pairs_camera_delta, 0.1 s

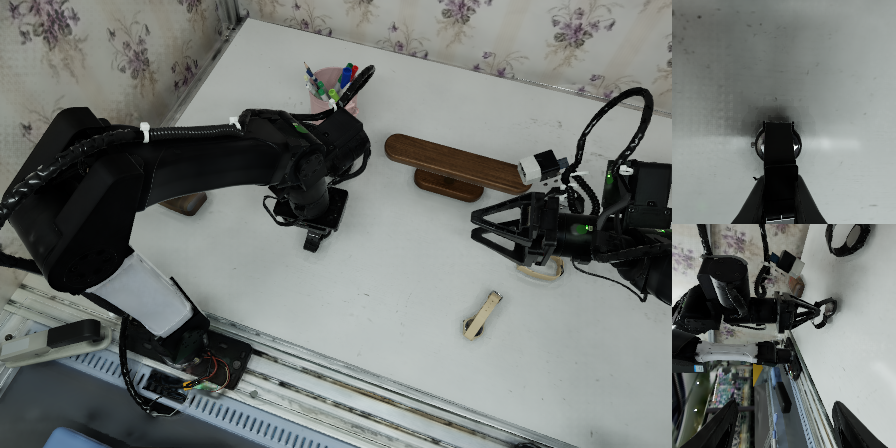R 196 3 622, -94 -10 32, 27 33 90, 67. L -30 -1 764, 9 36 93, 95 24 -18, 20. Camera 714, -1 -50 -87

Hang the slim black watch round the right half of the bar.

R: position x=-17 y=-18 z=-12 rotation rx=-4.9 ry=-6.9 rz=+9.1 grip=+1 | L: position x=+16 y=-20 z=-46 rotation rx=-2.8 ry=+10.4 rz=-5.5 grip=-4
